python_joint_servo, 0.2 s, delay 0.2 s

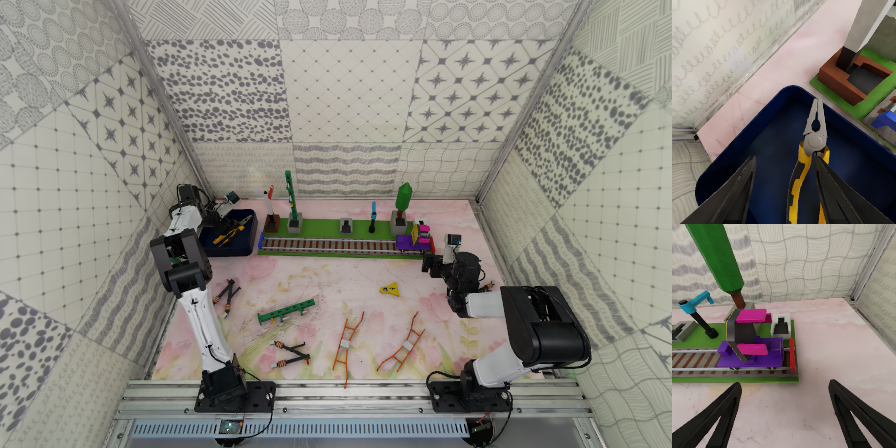R joints 1 89 23 43 -1 2, 394 -297 97, 92 2 -39, 0 -100 -5, 92. L joints 21 138 115 -38 29 62, 562 437 74, 58 -31 -75, -67 -70 -23, 60. Camera -135 44 878, 64 0 -76, 0 -100 0
right.servo_j([0.009, 1.556, 0.409, 0.754, -0.011, 0.038])
right.gripper.move(0.092)
left.servo_j([0.367, 2.403, 2.011, -0.667, 0.514, 1.091])
left.gripper.move(0.060)

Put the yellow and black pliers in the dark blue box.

left.servo_j([0.364, 2.397, 2.015, -0.735, 0.525, 1.092])
